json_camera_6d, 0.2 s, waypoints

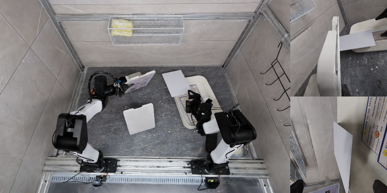R 277 3 957, -22 -70 67, 6 68 73, 93. L -82 -76 876, 85 -33 41, 43 89 -16, 14. Camera 932, -2 -52 -85
{"right": {"position": [0.277, 0.003, 0.957], "rotation": [0.973, -0.206, 0.108, 0.063, 0.680, 0.731], "gripper": 0.093}, "left": {"position": [-0.082, -0.076, 0.876], "rotation": [0.314, -0.314, -0.896, 0.428, 0.889, -0.162], "gripper": 0.014}}

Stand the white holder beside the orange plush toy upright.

{"right": {"position": [0.279, 0.003, 0.956], "rotation": [0.974, -0.201, 0.103, 0.063, 0.680, 0.731], "gripper": 0.094}, "left": {"position": [-0.080, -0.060, 0.889], "rotation": [0.163, -0.530, -0.832, 0.372, 0.814, -0.446], "gripper": 0.000}}
